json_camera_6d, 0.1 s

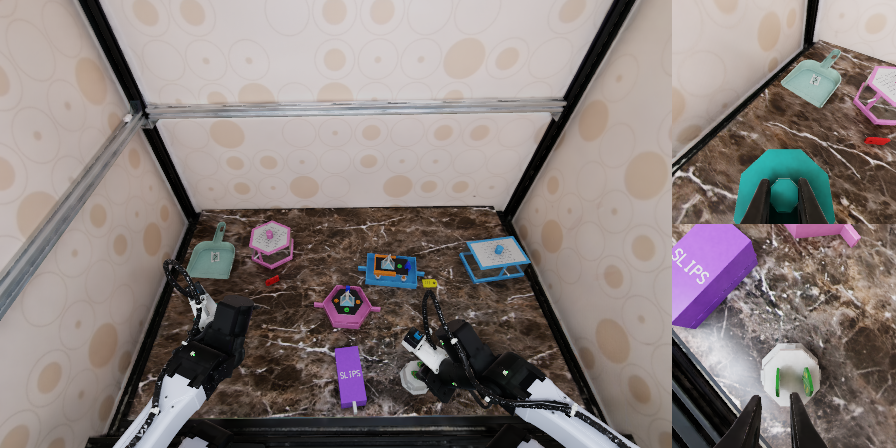R 200 339 779, -38 35 86, 65 -56 52, 21. L -291 209 779, -51 -17 84, 81 -43 40, 18. Camera 907, -1 -67 -74
{"right": {"position": [0.200, 0.339, 0.779], "rotation": [-0.661, -0.750, 0.011, 0.647, -0.562, 0.516], "gripper": 0.021}, "left": {"position": [-0.291, 0.209, 0.779], "rotation": [-0.297, -0.885, -0.359, 0.807, -0.433, 0.401], "gripper": 0.018}}

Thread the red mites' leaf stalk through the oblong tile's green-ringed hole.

{"right": {"position": [0.199, 0.340, 0.783], "rotation": [-0.659, -0.752, 0.016, 0.653, -0.561, 0.509], "gripper": 0.021}, "left": {"position": [-0.291, 0.208, 0.778], "rotation": [-0.301, -0.881, -0.366, 0.807, -0.440, 0.394], "gripper": 0.000}}
